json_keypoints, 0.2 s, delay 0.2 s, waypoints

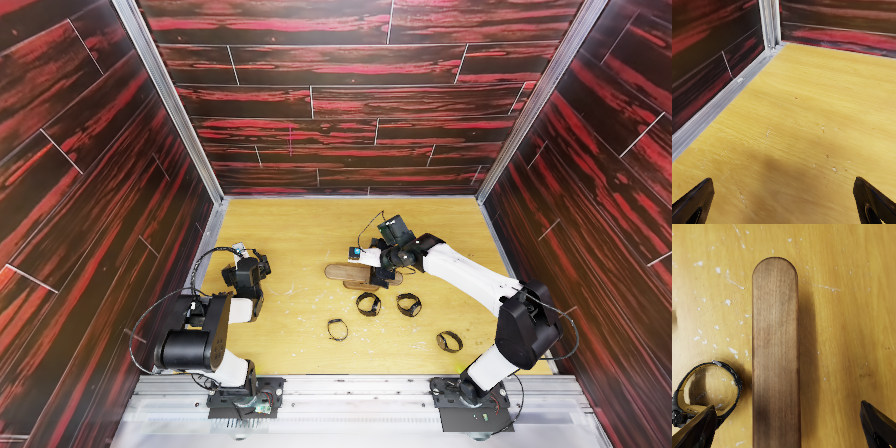R 318 -44 143, 27 45 -85, 96 -12 24, 93. L 369 367 85, 82 41 -40, 43 -90 -4, 96. Camera -107 56 889, 62 0 -78, 0 -100 0
{"right": {"points": [286.1, -98.8, 244.6, 264.1, -37.5, 129.1, 372.7, -51.1, 156.2]}, "left": {"points": [270.9, 318.5, 133.1, 394.2, 315.0, 82.5, 344.7, 419.8, 87.7]}}

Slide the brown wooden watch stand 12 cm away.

{"right": {"points": [295.9, -86.0, 180.3, 275.2, -15.6, 70.9, 379.9, -28.1, 96.9]}}
